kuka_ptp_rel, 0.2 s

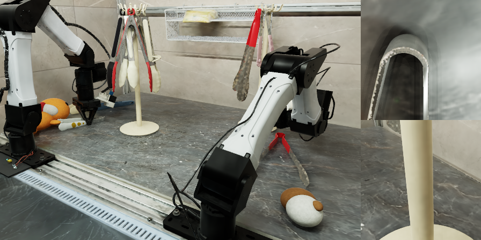R joints -10 143 86 44 -71 -10, 560 -246 72, 48 87 -7, 87 -49 -2, 62. L joints 8 96 54 -49 -1 24, 265 341 13, -2 1 -100, -29 -96 0, 4. Camera -374 -458 372, 80 49 -34, 53 -85 0

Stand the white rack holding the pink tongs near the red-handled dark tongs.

R: PTP_REL {A1 1.86, A2 0.95, A3 1.57, A4 0.33, A5 1.73, A6 1.02}
R: GRIP(59.8)
L: GRIP(0.0)
